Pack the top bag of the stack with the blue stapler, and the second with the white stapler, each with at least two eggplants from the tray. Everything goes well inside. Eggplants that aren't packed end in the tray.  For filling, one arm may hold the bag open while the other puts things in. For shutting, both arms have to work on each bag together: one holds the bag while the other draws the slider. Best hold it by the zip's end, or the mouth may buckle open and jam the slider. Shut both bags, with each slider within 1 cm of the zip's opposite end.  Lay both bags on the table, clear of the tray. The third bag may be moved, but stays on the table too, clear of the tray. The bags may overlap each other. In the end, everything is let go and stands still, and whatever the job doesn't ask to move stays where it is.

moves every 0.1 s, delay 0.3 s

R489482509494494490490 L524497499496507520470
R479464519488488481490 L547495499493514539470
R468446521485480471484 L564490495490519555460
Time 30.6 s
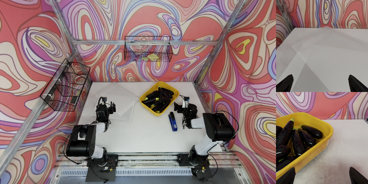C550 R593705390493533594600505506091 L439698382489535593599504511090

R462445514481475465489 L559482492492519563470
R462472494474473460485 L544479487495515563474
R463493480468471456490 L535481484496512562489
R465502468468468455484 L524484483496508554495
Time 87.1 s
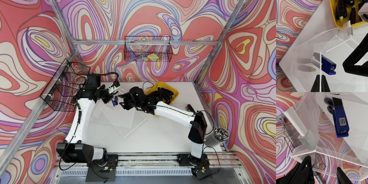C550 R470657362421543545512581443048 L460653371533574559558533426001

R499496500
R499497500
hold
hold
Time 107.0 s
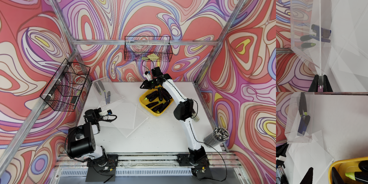C550 R511681410431569522569554548032 L423707375495541591522589461007

R517497473531445472500 L505522490492500495513
R515494476530444472500 L504514494496500496500
R511497478526443472500 L503507497498500497500
R506500479522442472500 L502503499
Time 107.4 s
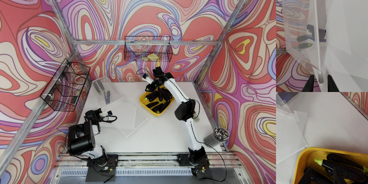C550 R522685409451583527554504584037 L424710373496544590523588458021

R497510478516443473500
R490521476511445474500 L501498501
R483530473504451478500 L501498501
R474531471500455482500 L501498501
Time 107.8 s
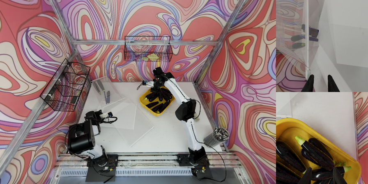C550 R532687411472589535508466594037 L424713372496548588524586455022

R468519474499462490500 L501498501
R468518475496468495500 L500498501
R472517474493476500500 L500498501
R474515474490482503500 L500498501
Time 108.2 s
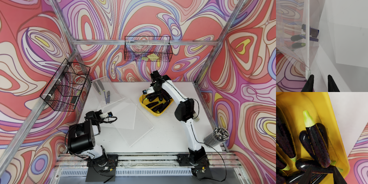C550 R535696411489593536463462585037 L424713372497548588525585455022

R474513473489485505500 L499498501
R472509473489487507500
R471509472489487508500
R471509472488488509500
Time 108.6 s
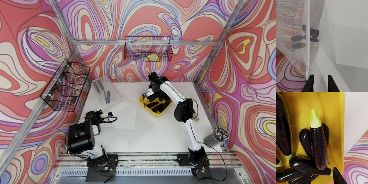C550 R535698411493592538449464578037 L424713372497547588526585455022

R473509473489489509500
R477508477489491509500
R483507482491493508500
R487502488493496508500
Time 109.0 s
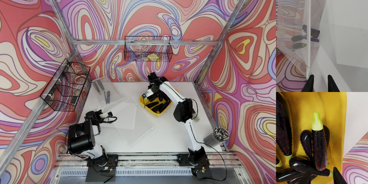C550 R533698410493593537445465576037 L424713372497547588525586455022

R489500492495497507500
R491500495496498506500
R493499497498499505500
R495499500499499503500
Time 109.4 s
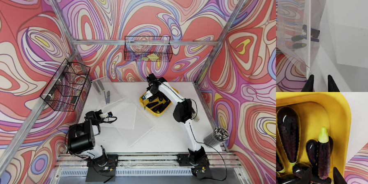C550 R530700406488594531442468575037 L424713372497547588526586455022

R498499502
R499499502
R501499502
R501500502
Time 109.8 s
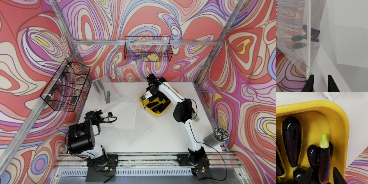C550 R528700404484595527442468575037 L424713372497547588526586455022

R501500502
L505499490
L511498479500501499500
L520493482500502497500
L526489491499503495500
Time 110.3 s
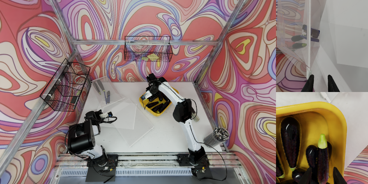C550 R527700404483595528442468575037 L424713372497547588526586455022

L535483510496505490500
L541482521493505487500
L545475528491504485500
L549475527489502484500
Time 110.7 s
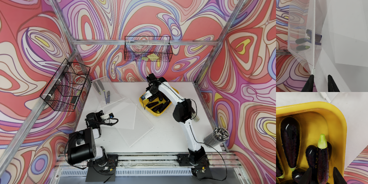C550 R527700404483595528442468575037 L430709369501544590525587457022

L553480517486501484500
L555483510483500485500
L557488501480499486500
L558490495478498488500
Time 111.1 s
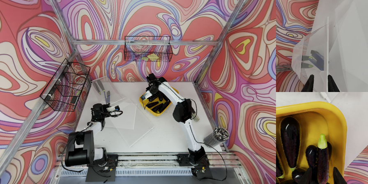C550 R527700404483595528442468575037 L447697380517545588530582452022

L558495485476497490500
L557499478475496492500
L553503469474494495500
L551505464474493498500
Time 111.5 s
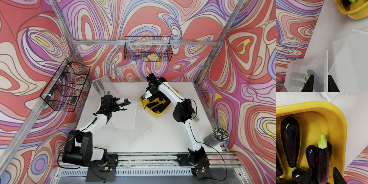C550 R527700404483595528442468575037 L469687383530552580537571440022

L546508456475491501500
L541509451476490504500
L534512445478488508500
L528513443480486511500
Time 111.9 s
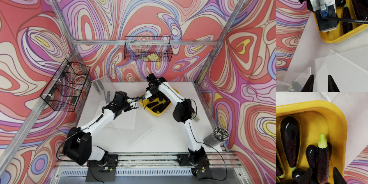C550 R527700404483595528442468575037 L492683375537564567539555426022

L521516439484484515500
L515517437489483517500
L510516437497482518500
L506514439504481518500
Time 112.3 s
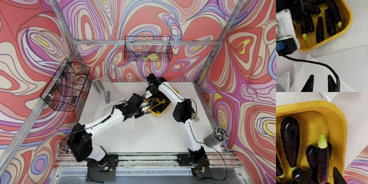C550 R527700404483595528442468575037 L510683357534577554539540417022

L504514444514480515500
L504513449522481512500
L496518458530483509500
L490521467536486507500
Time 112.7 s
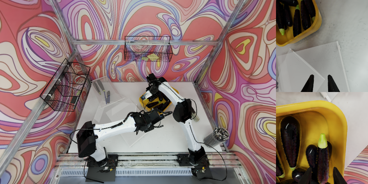C550 R527700404483595528442468575037 L521689334519584551538541417022

L477525480539491508500
L466530489540495511500
L463523498538500512500
L466514503535503510500
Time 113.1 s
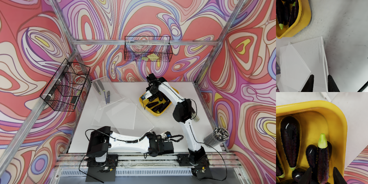C550 R527700404483595528442468575037 L526698315507572569540561431022

L473502506529505507500
L480496506524505505500
L487491505518505504500
L491490504515504505500
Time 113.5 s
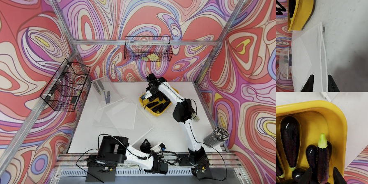C550 R527700404483595528442468575037 L516711310500551586532582452022

L492489504512504505500
L493489504510504506500
L493489504509504507500
L493490504509504507500
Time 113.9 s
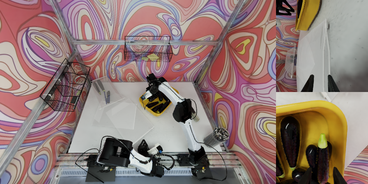C550 R527700404483595528442468575037 L513712311501541591532586461022

L494490503509503507500
L494491503508503506500
L495493502506502505500
L497495502503501503500
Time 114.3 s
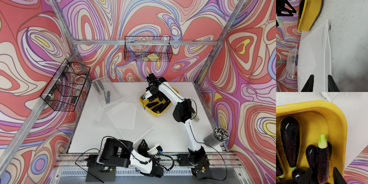C550 R527700404483595528442468575037 L513711311502539592531587463022

L498498501
hold
hold
hold
